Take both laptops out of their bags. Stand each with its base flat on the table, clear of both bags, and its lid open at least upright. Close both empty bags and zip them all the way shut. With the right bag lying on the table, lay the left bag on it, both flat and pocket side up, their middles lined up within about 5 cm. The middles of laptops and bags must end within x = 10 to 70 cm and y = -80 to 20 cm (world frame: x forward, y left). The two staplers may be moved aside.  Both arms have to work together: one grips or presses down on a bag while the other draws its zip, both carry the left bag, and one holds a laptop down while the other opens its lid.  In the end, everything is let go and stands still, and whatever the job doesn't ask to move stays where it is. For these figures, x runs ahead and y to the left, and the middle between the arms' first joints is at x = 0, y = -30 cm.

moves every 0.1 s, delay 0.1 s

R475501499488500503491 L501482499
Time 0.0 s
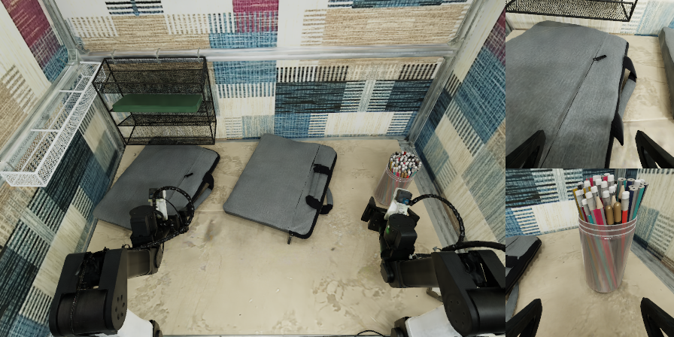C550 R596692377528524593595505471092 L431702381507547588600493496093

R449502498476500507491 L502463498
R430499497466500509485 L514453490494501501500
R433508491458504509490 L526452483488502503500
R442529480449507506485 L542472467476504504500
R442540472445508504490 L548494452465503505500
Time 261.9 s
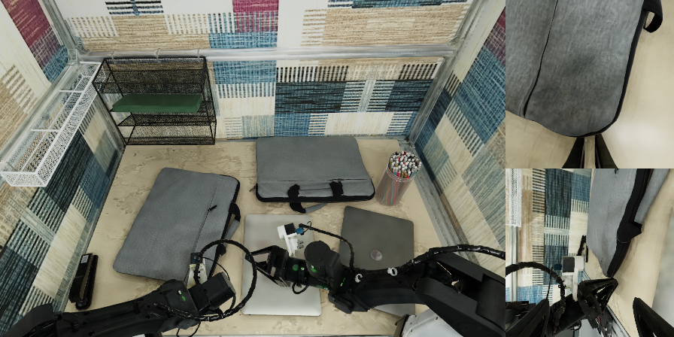C550 R494688331408525531528596508078 L460715320496588547600500508010

L500499501500500500491
L500499501500500500491
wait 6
L500491501
L500484502
R492502503495500504500 L501472504
R484504506490501507500 L502463506
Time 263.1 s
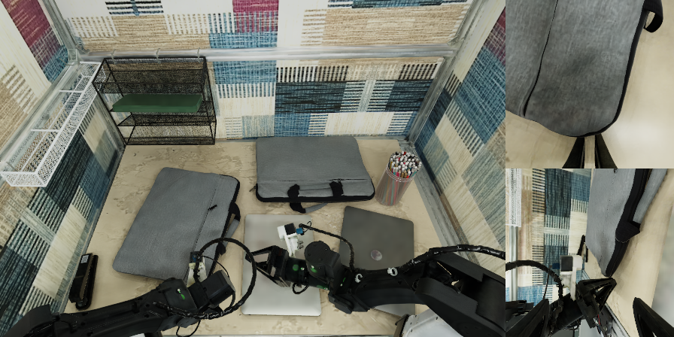C550 R494688331408525531528596508078 L460714320496589545600500508010

R476506508485502511500 L502458509
R471502511484502513500 L501455511504499500491
R469495512484503516500 L499454512505499501491
R468491511484503518500 L498454512505500502491
R468492509483502518500 L497466510505500501491
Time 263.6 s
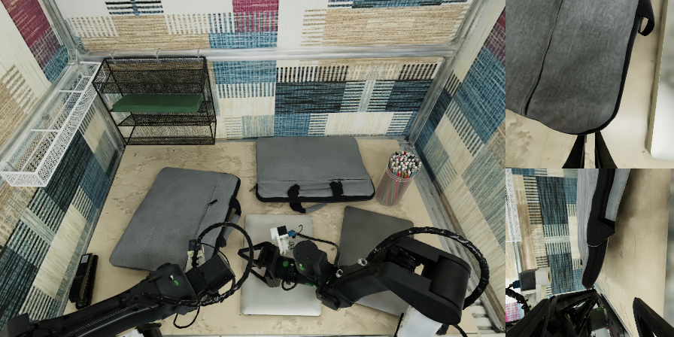C550 R486694335407521531519598488078 L462698322497590543600499508010

R469495508483502517500 L497478508505500501491
R478494505488502513500 L497489506505500502491
R486493502492501509500 L498490506505499501491
R493493501496501506500 L499490507506499500491
R494495501498500504500 L500489508506499499491
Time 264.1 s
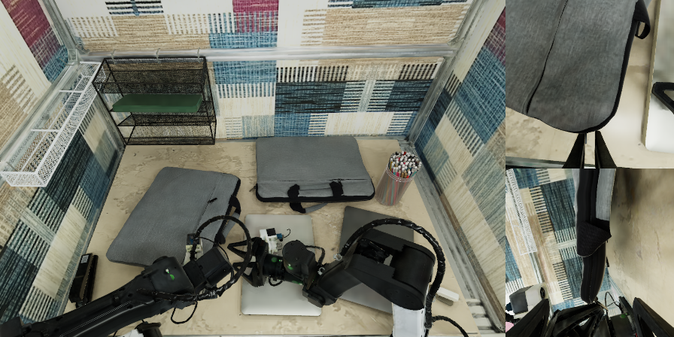C550 R480694337406514530507597475078 L461696322496591542600501507010

R494496501499500503500 L501490508506499499491
R494497501499500503500 L501490508506499499491
R495499501 L501492507505499500491
R497502500 L500495506504499500491
R499502499 L500497505503499500491
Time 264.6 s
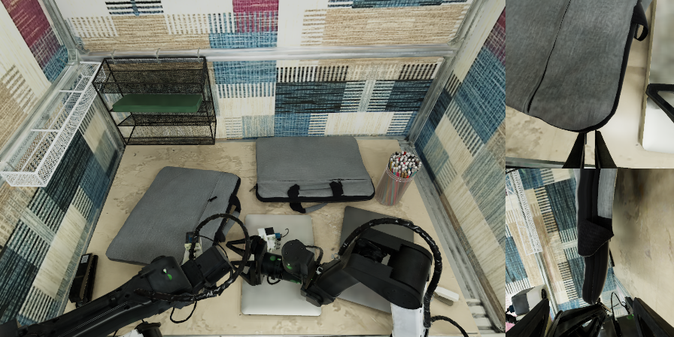C550 R479693338405512530504596474078 L461693323496589545600500508010

L500499503
L501499502
L501500502
hold
hold
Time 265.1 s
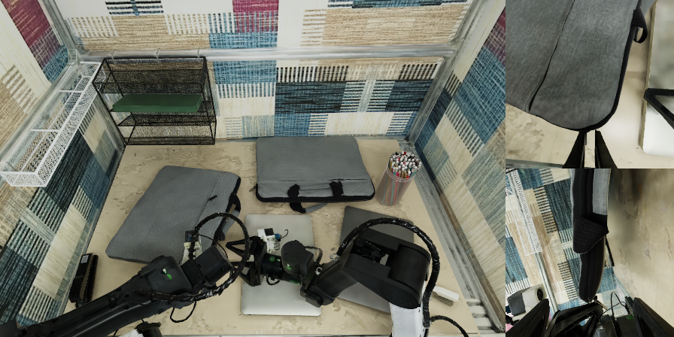C550 R478693337405512530503596473078 L461693324496589546600501508010

hold
hold
hold
hold
R492501503
R484502506 L500501498
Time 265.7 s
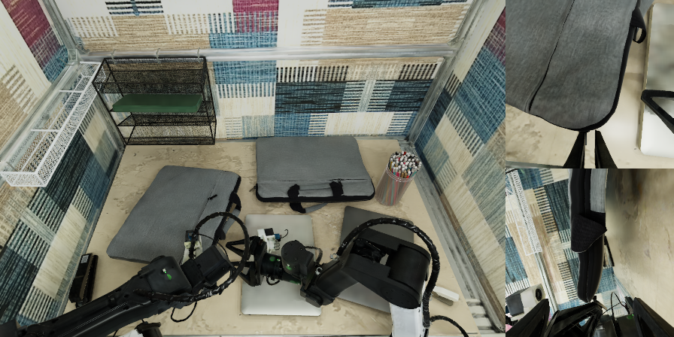C550 R478692338405511530503596474078 L461693324496588547600500508010

R477504507 L500501498
R476508506 L499501499
R477512506498500497500 L499502499
R478514507498500496500 L499502499
R478515507498501496500 L500501498
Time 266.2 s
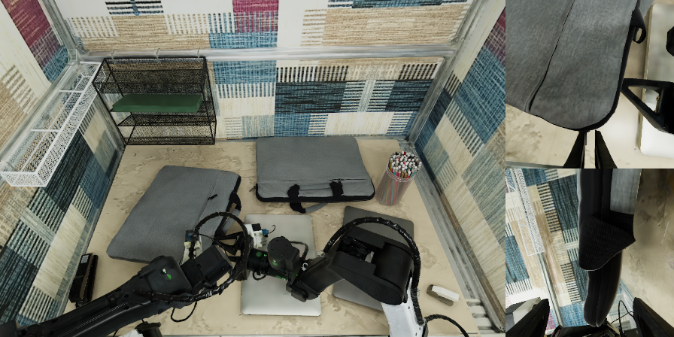C550 R468691341405508530500597476078 L461693324496588547600500508010

R478515506498501495500 L500501498
R478515506498500495500 L499502499
R478515507498500495500 L499502499
R486515505498500496500 L499501499
R494515502497500495500 L500501498
